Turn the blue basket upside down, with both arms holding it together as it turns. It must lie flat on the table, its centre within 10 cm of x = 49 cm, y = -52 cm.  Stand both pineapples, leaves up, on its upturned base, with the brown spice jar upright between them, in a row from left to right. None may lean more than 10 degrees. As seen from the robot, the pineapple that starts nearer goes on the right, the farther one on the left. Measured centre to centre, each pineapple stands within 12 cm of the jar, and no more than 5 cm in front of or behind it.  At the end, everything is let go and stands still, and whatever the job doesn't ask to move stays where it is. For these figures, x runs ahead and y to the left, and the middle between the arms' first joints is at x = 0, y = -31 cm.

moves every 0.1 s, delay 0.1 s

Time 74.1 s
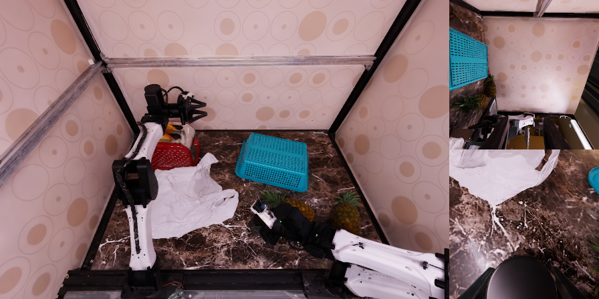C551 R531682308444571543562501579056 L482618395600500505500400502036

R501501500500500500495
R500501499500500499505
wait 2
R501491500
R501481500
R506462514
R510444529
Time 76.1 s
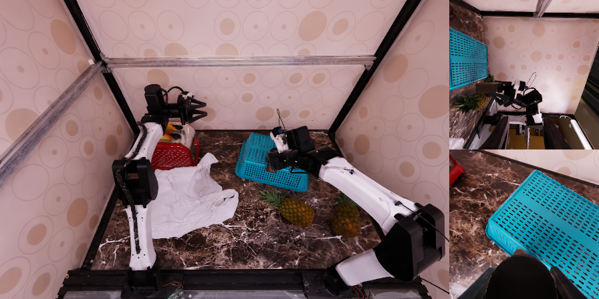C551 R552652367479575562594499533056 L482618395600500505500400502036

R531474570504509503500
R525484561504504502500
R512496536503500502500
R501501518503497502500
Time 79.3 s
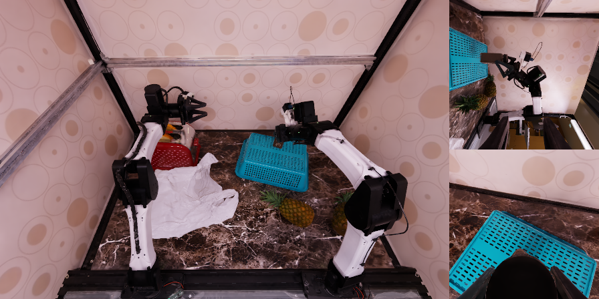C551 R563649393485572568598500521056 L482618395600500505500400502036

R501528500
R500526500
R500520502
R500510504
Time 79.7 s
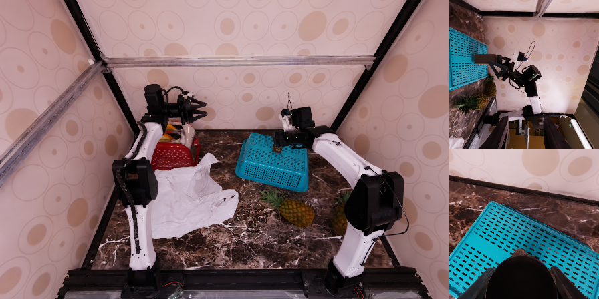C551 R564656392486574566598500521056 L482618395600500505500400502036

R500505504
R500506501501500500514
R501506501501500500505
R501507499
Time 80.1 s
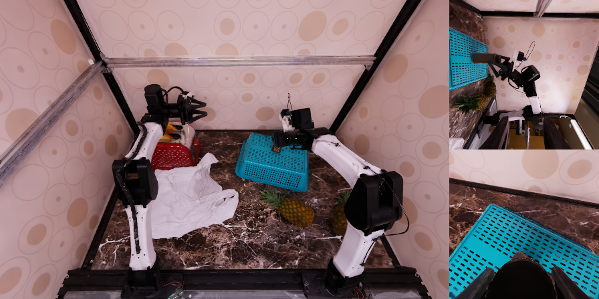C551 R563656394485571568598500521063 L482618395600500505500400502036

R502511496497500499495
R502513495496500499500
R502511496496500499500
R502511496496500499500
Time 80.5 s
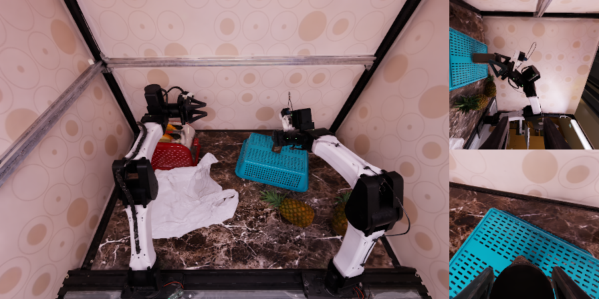C551 R563655394485570570598500521061 L482618395600500505500400502036

R501508496497500500515
R501508497497500500515
R501507497498500500509
R501503499
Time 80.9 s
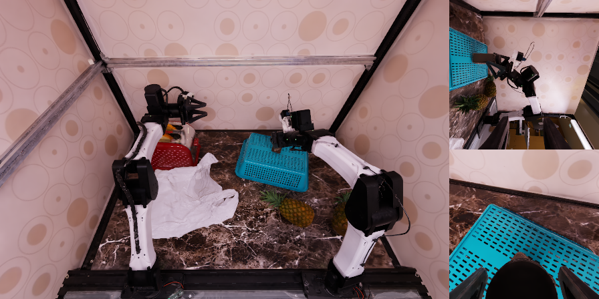C551 R563657393485571568598500521075 L482618395600500505500400502036

R501502500
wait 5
R501494495
R502488489
R505473472497497498500
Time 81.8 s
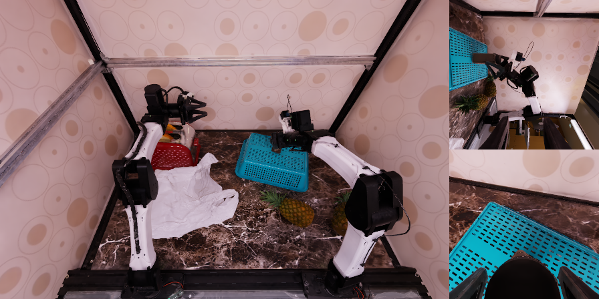C551 R563658393485572567598501521075 L482618395600500505500400502036

R509457458495494496500
R504457441490487492481
R499463431485481489481
R492488424479476486489
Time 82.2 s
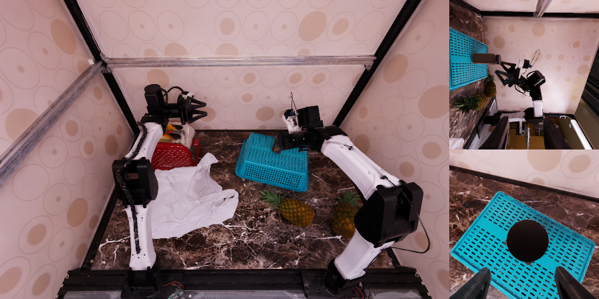C551 R565647381484577562596498528063 L482618395600500505500400502036

R487513419474473484500
R483531416471470482500
R484536416471470482500
R487538416472470483500
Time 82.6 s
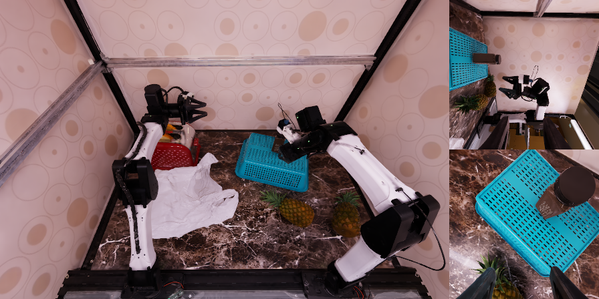C551 R561648360483590540586494551057 L482618395600500505500400502036

R489537417473471483500
R493541437478476485500
R497545457482480487500
R502538478489487491500
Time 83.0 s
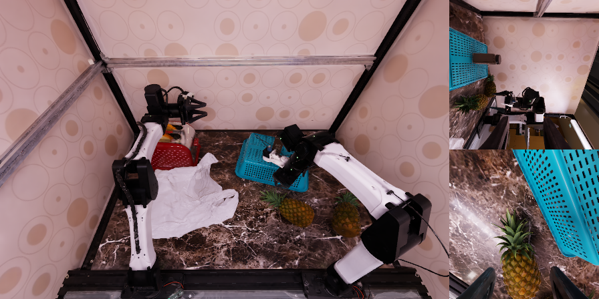C551 R555661339489599512568499574057 L482618395600500505500400502036

R503530490493492494500
R501520497497495496500
R500512499498496497500
R501508499498497497500
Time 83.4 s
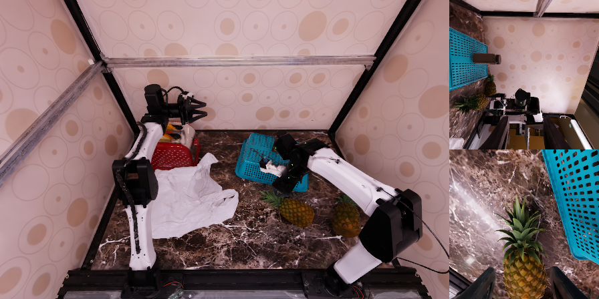C551 R556668335492600505563501578057 L482618395600500505500400502036

R501508498498497497500
R501507497498498497500
R501507497498498497500
R502507496497498497500
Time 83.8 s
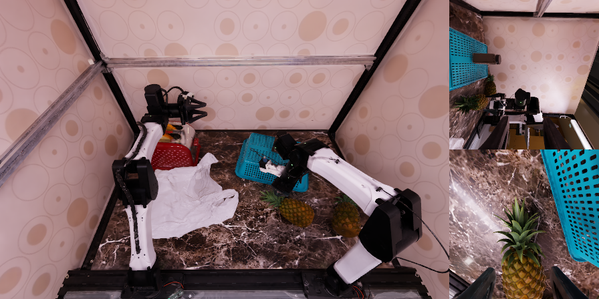C551 R556669335493600505562501579057 L482618395600500505500400502036

R501505497498498497500
R501503498
hold
hold
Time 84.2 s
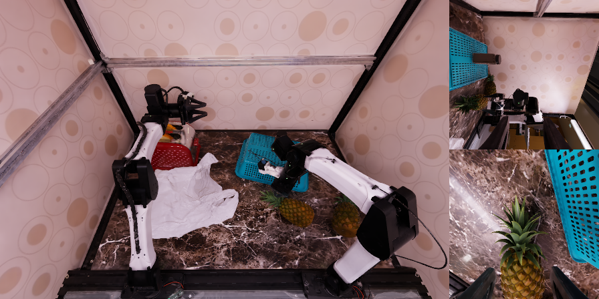C551 R556670335495600504560500580057 L482618395600500505500400502036

hold
hold
R500506498
R499512498500498500500
R497528498500496501500
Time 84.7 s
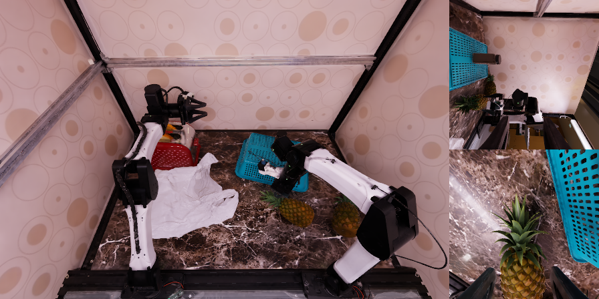C551 R556671335496600503560500580057 L482618395600500505500400502036

R494538500501494501500
R492542503502495502500
R491540508503497503500
R490532512505498503500
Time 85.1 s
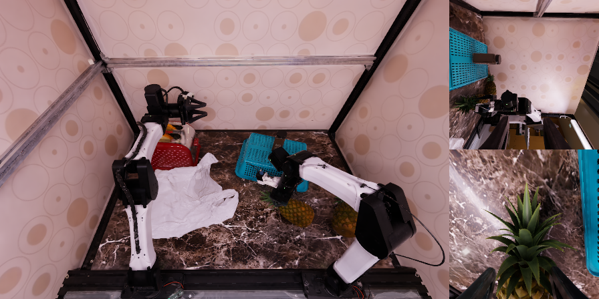C551 R556684331497600499556502583057 L482618395600500505500400502036

R491525512505499503500
R492517511505500503500
R493513509504500503500
R495507508503500502500
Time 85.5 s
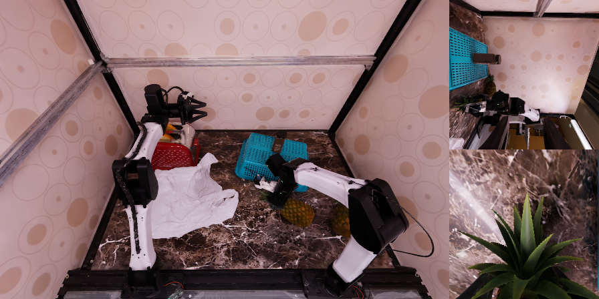C551 R555692333496600501556501583057 L482618395600500505500400502036

R495504506
R496501505501500502460
R497501503501500501460
R498500502500500501463
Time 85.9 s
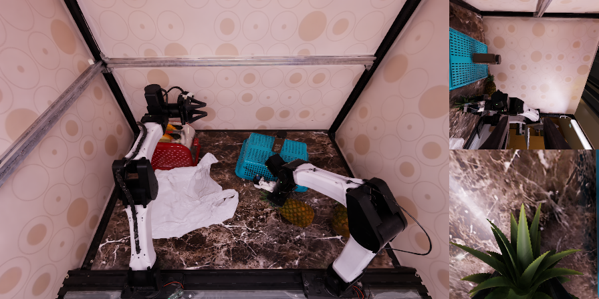C551 R555693334496600503555500583033 L482618395600500505500400502036

R498500502500500501473
R498500502500500501473
R498500502501500501473
R498499502
R498499502
R498499501
hold
R499490501
R499480501
R496454502508504506490
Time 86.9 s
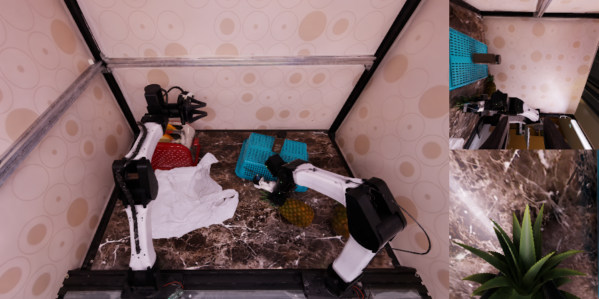C551 R554693334495600503555500583028 L482618395600500505500400502036

R494431501515507510490
R490415498524512515490
R486411498529515519490
R484421498531518520490
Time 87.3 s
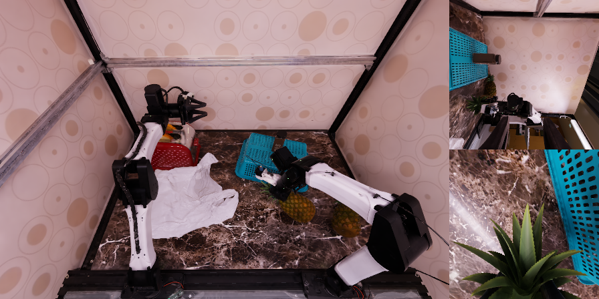C551 R551675335485597521560492580028 L482618395600500505500400502036

R487433500530520520490
R487438505531522520490
R487434511534523522490
R486429517537524524490
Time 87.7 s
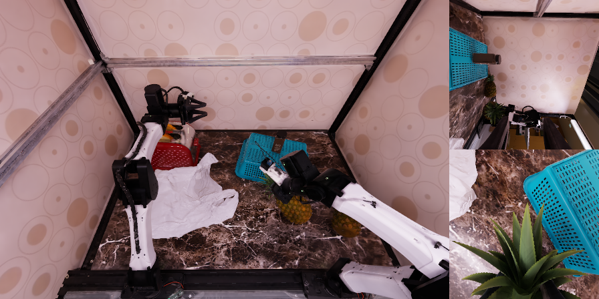C551 R545655332472583549571483568028 L482618395600500505500400502036

R487425521539524526490
R487423530540525527490
R488421536541526528490
R489421548542526529490
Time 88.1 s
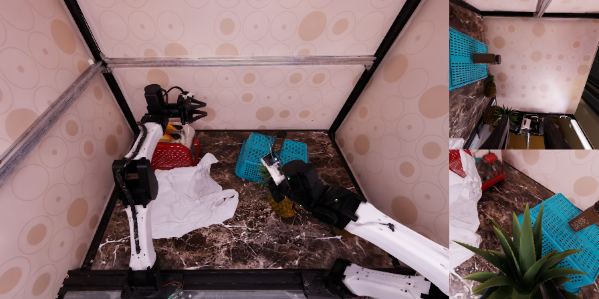C551 R538639334468556576583478551028 L482618395600500505500400502036

R489423556542526531490
R490433569542525531490
R491438575543523532490
R496444580538519527490
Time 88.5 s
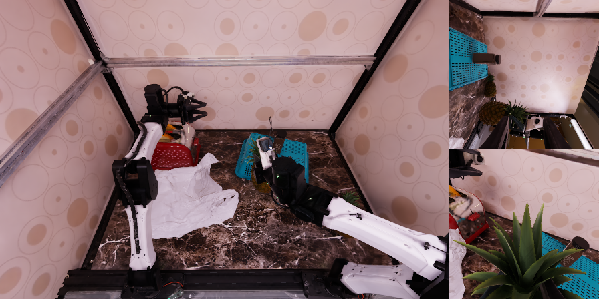C551 R529629351476523594594483528028 L482618395600500505500400502036

R503443583532515524490
R507437583526510521490
R508435580522506518490
R522445570517502514490
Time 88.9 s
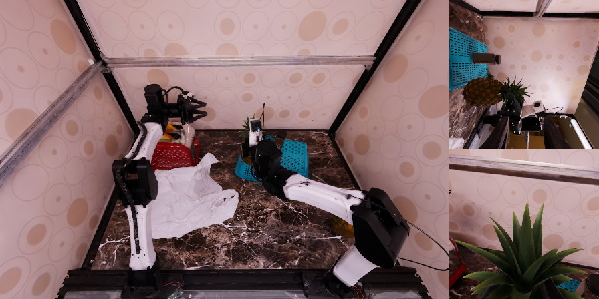C551 R526627380489501599599491511028 L482618395600500505500400502036

R533461564512500510490
R542487543508499507490
R542505526507499506490
R525511509506498505490
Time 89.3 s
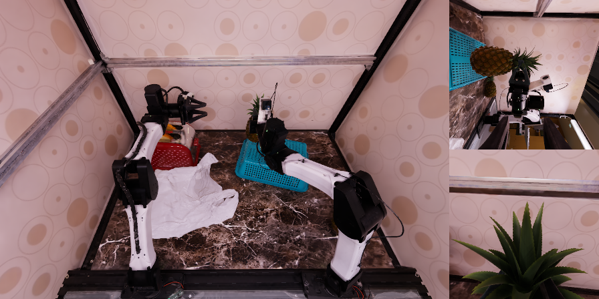C551 R537622401493494600600495507028 L482618395600500505500400502036

R509510501506497505490
R500497499507497506490
R502485498509498507490
R504479498509500507490
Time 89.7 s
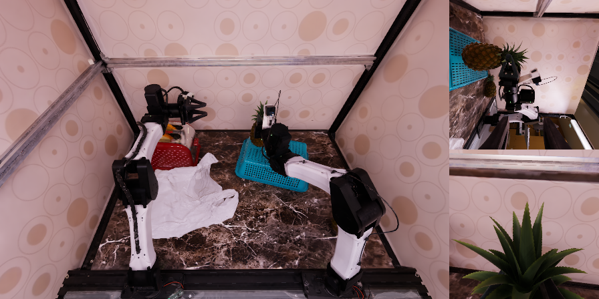C551 R541631402491496599599494509028 L482618395600500505500400502036

R505479498509500507490
R506481498507501506490
R506483498507501506490
R506485499506501505490
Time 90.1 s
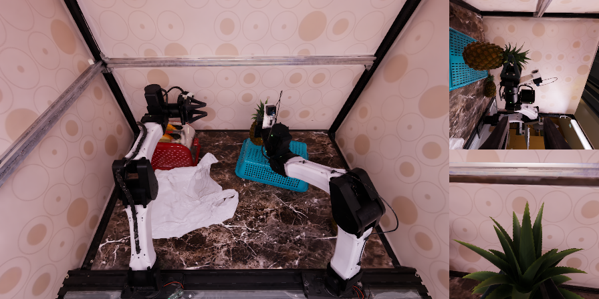C551 R540629402490493599599496510028 L482618395600500505500400502036

R505488499505501504490
R503491499503501502490
R502495499
R502498500
